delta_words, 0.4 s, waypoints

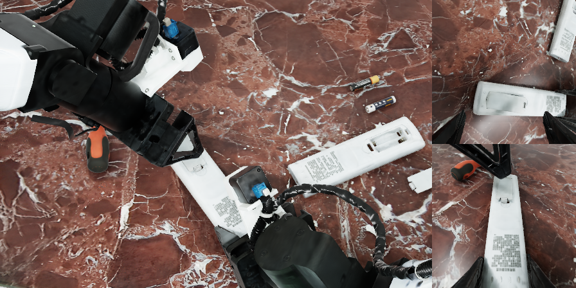R 29 681 275, -48 55 68, 82 2 56, 49. L -58 636 377, 50 85 13, 67 -29 -68, 89. Camera 700, 0 87 49, 100 0 0

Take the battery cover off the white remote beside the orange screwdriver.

R right 1 down 2 near 1 tipnear 1 tipright 1 close 42 L right 4 down 4 near 5 tipnear 6 ccw 20 tipleft 7 close 11
